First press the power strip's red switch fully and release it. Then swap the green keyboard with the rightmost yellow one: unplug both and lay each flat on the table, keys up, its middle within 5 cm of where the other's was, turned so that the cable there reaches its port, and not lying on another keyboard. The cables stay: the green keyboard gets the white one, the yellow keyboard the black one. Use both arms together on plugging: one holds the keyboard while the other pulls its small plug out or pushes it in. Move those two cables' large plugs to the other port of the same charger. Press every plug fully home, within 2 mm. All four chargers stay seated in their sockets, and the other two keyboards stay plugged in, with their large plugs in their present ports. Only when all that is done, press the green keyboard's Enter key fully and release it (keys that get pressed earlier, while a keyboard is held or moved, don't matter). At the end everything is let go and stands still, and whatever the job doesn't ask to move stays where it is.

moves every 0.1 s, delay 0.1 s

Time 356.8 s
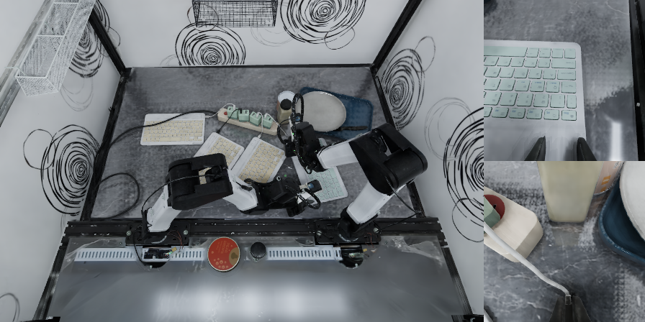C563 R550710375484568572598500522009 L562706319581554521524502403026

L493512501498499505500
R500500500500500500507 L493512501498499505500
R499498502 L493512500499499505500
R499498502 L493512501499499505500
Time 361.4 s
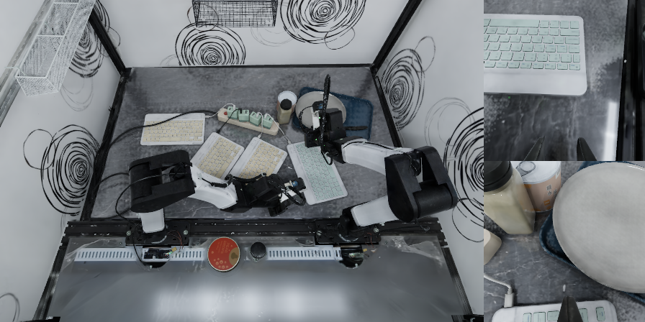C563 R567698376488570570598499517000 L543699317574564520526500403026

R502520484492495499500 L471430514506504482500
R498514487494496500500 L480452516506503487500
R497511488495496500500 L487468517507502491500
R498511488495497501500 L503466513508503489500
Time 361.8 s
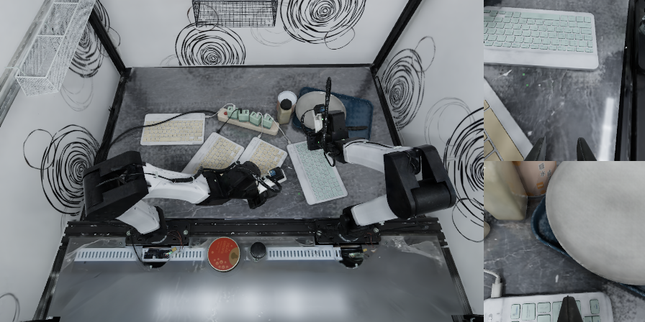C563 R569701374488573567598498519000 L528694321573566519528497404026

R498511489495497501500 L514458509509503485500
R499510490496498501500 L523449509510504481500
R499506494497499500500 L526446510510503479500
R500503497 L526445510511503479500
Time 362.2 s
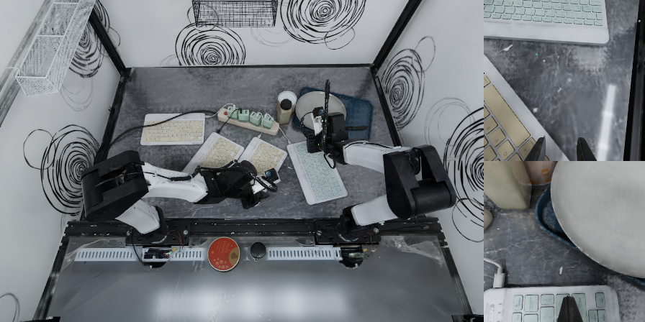C563 R569703372486576564598500522000 L523698321568571517527497404026

L526445511511502478500
L526446511510502479500
L524451511509501480500
L521461509507501484500
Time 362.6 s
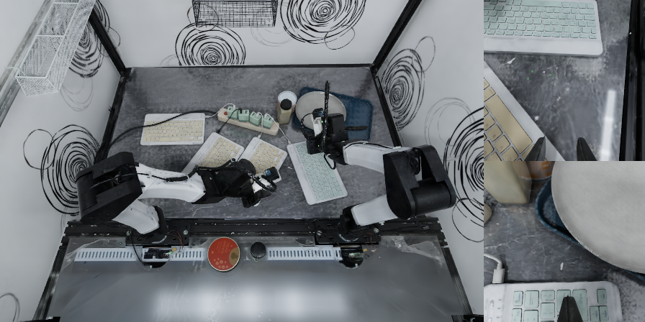C563 R569704371486576563598500522000 L525693322572566518525499403026

L518471508506500487500
L514478506504500490500
L510484504503500493500
L506490503502500496500
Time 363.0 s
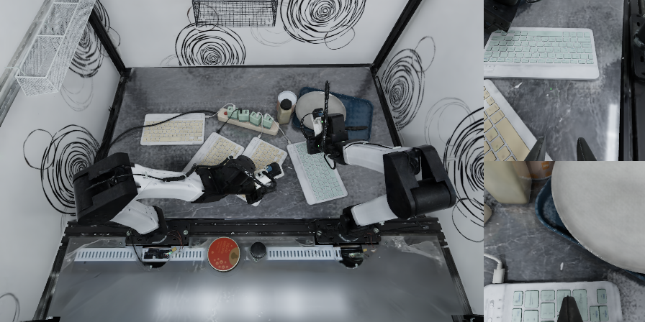C563 R569704371486576563598500522000 L529687323579558520525501403026

L503494502
L501498501
hold
hold
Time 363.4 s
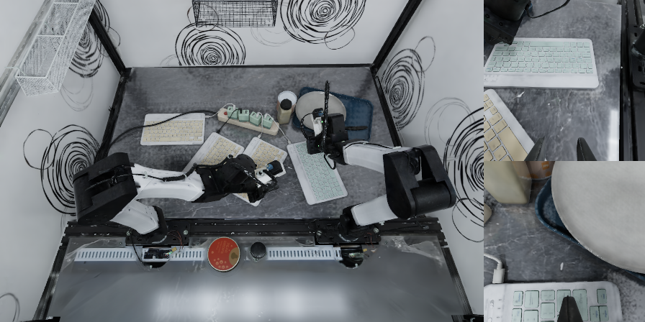C563 R569704371486576563598500522000 L530685324580556521525501403026

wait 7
R497500505503499501500
R494501509506498502500
R494505508506498502500
R496509505504498502500
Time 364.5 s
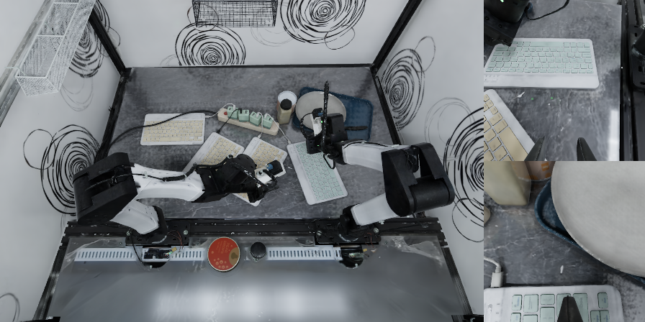C563 R568704372486576564598500522000 L530685324580555521525501403026

R498513498501499501500
R500516494498499500500
R501516490496499499500
R502516487495499499500
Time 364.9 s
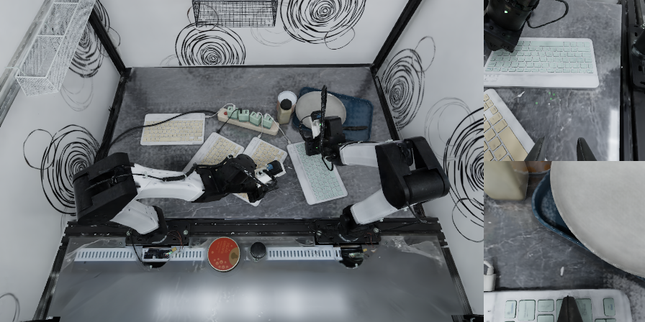C563 R568709372486576563598500522000 L530685324580556521525501403026

R503516485494499499500
R504519481492499498500
R503518482492499498500
R503518482492499499500
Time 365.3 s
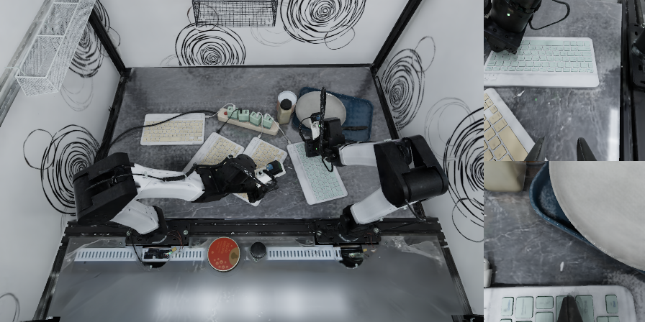C563 R568710371486577562598500522000 L530685324580556521525501403026

R502513487495499499500
R501508492497499500500
R500508492497499500500
R500508491497499500500
R500509491497499500500
R500508491497499500500
R500509491497499500500
R500509491497499500500
R501508492497499500500
R501508492496499499500
R501508492496499499500
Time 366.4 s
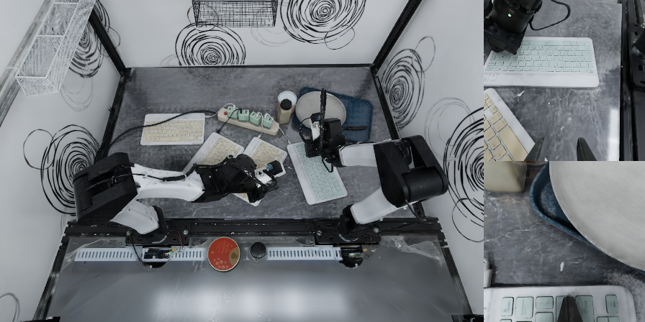C563 R568710371486576563598500522000 L530685324580556521525501403026

R500508491496499499500
R501508492496499499500
R501508492496499499500
R501508492496499499500
R499500495498500500500
R499492499500500500500
R498489499
R498486499
R497486501
R497487503
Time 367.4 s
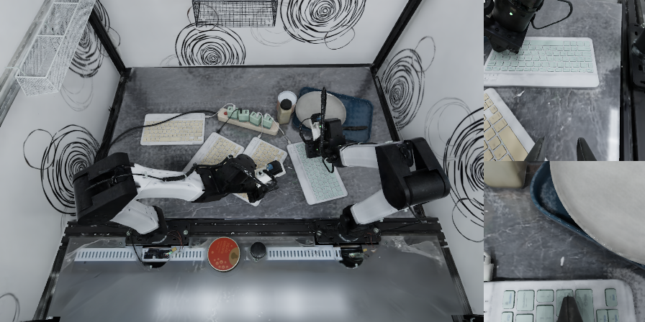C563 R569709370486578562597500522000 L530685324580556521525501403026

R497488505
R497487507503500501500
R497487507503500501500
R497487507503500501500
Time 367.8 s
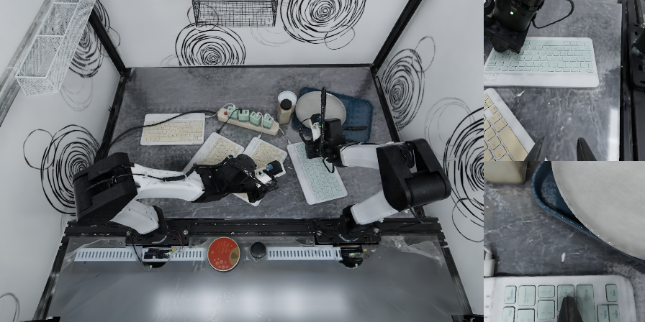C563 R569709369486578560597500522000 L530685324580556521525501403026

R497488507504500501500
R498492505503500500500
R499496502
R500498502
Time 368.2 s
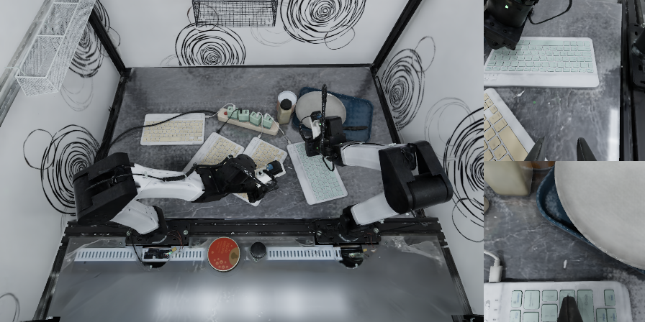C563 R568707370485577562597500523000 L530685324580556521525501403026

R500499501
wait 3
R501505500
R501511499
R501512499
R501516498
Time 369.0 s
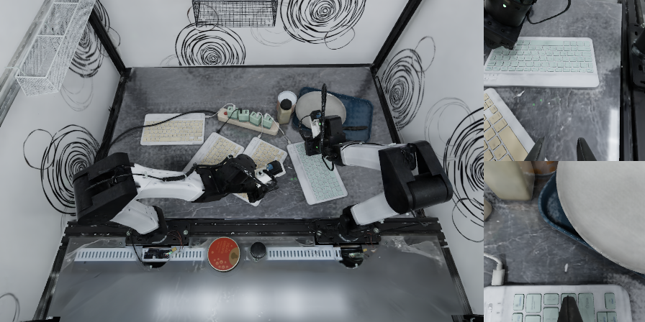C563 R567706371485576564597500523000 L530685324580556521525501403026

R503522489494500499500
R505525482491500498500
R506527477489500497500
R507530473487500497500
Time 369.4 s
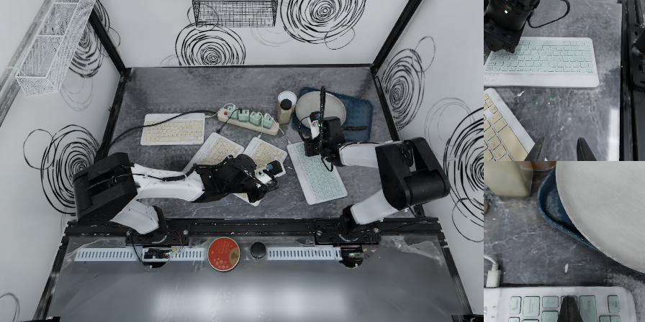C563 R568708371485577563597500523000 L530685324580556521525501403026

R506527477488500497500
R505523480490500498500
R503515488494500499500
R501508496498500500500
R502509496
R502509495
R502509495
R502509495
R501509495
R502509495
R502509495
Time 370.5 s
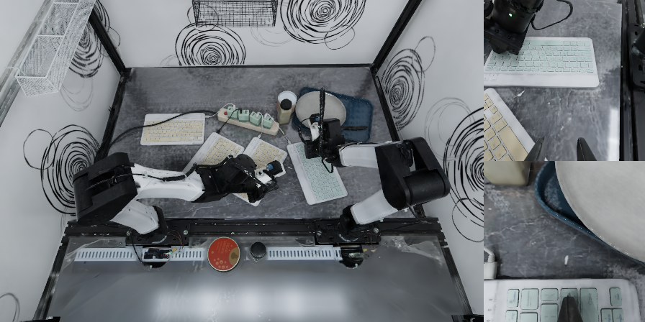C563 R568710370486578561597500523000 L530685324580556521525501403026

R502509495
R501509494497499499500
R501508494496499499500
R501508493496500499500
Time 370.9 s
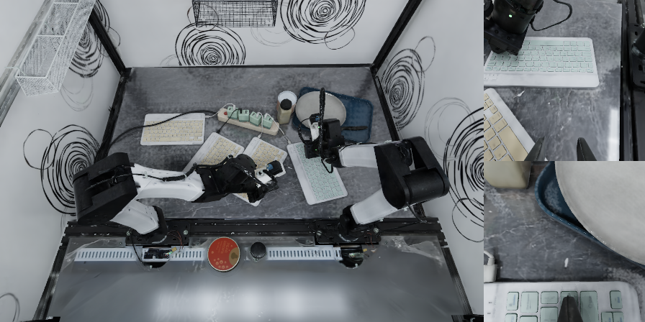C563 R568710370485577562597500523000 L530685324580556521525501403026

R502508493496500499500
R502508493496500499500
R501500496498500499500
R500491499500500500500
R499472502504500501514
R500453504507500502505
R503438500509499502511
R505429499510499503507
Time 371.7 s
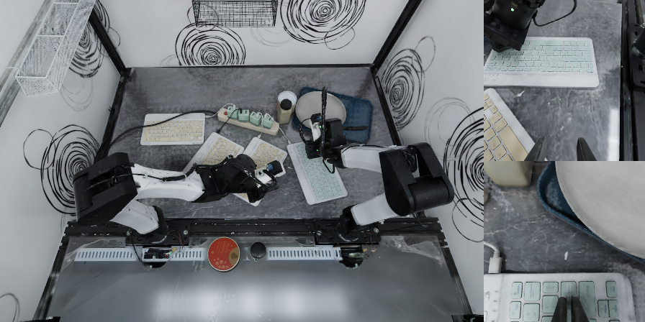C563 R568705368485577562597500523006 L530685324580556521525501403026

R510439491506499502525
R514453483500498500518
R515475481494498498518
R513489482491498497509
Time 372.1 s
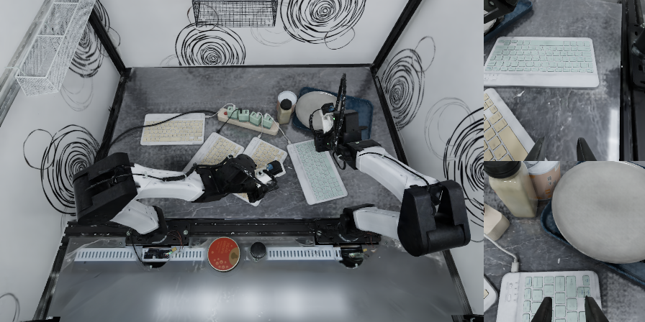C563 R572690366485573567598501521032 L530685324580556521525501403026

R506493489494498498505
R501491495498498499500
R498486501502498500500
R498482505505498500500
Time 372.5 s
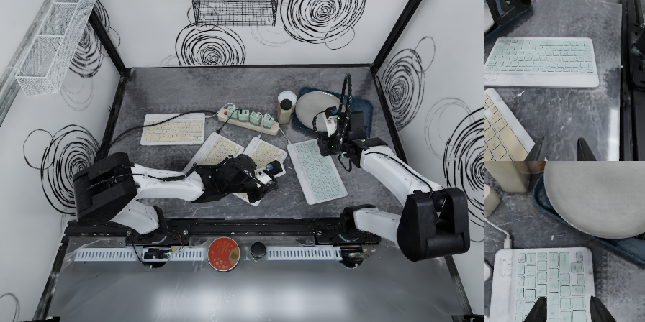C563 R575692361487580559598501521039 L530685324580556521525501403026

R498481507506498501500
R497480508506498501500
R497481508506498501500
R498486506505499501500
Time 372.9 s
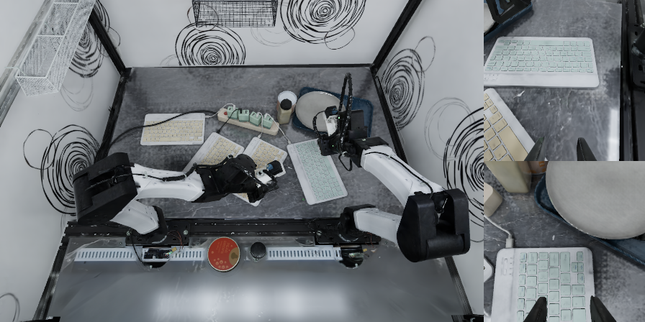C563 R575690362486579559597500522039 L530685324580556521525501403026

R499494502
hold
hold
hold
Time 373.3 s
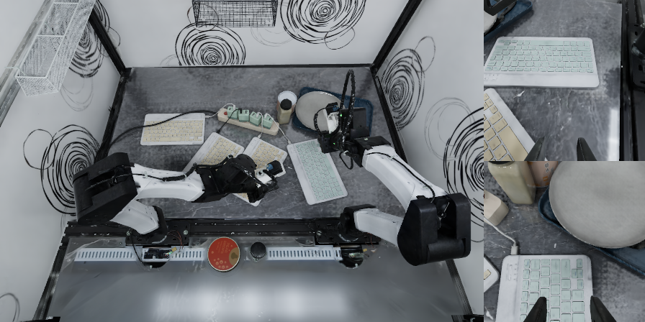C563 R574687363485577562597500523039 L530685324580556521525501403026

hold
hold
hold
hold
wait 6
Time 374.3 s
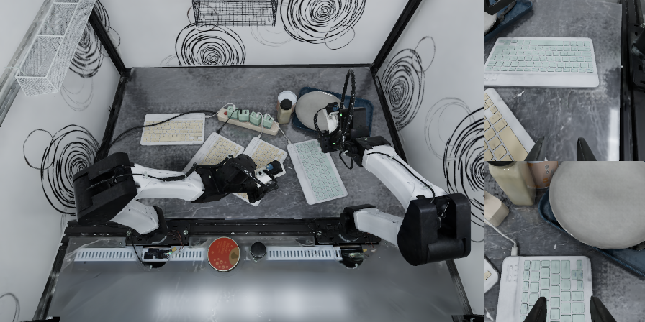C563 R574687363485577562597500523039 L530685324580556521525501403026

done
